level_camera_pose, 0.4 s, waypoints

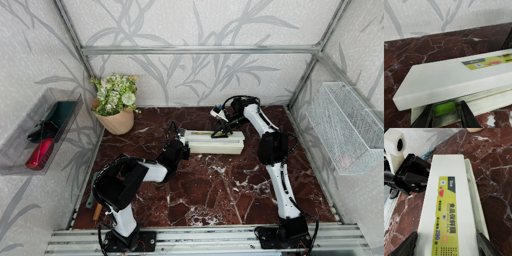R 106 765 594, -85 46 -24, 2 50 87, 73. L -39 788 551, 24 40 88, 96 0 -27, 31. Camera 880, 0 77 63, 100 0 0
R526691398415546476502550587073 L490697388524540588596500473031

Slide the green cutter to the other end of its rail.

R526691399415547476502549587070 L491697388524540588596500474016
